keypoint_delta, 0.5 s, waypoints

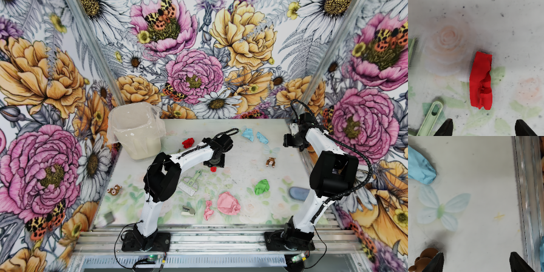R 470 751 569, 11 91 39, 99 -6 -12, 63. L 51 797 482, 5 95 32, 99 -1 -14, 60. Camera 880, 0 77 64, 100 1 0

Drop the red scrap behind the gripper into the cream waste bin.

R500499500496501502505500501 L504575524498499501507499501
